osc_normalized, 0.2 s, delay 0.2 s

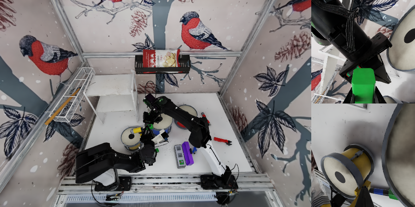R 319 122 145, -8 47 -88, 5 -88 -47, 0. L 255 103 206, 100 9 0, 3 -36 -93, 23. Camera -124 59 879, 65 -1 -76, -1 -100 0

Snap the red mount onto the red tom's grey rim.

[-0.024, -0.092, 0.083, -0.068, -0.111, 0.033, 1.00, -0.003, 0.038, 0.017, -0.150, -0.006, 0.000, 1.00]
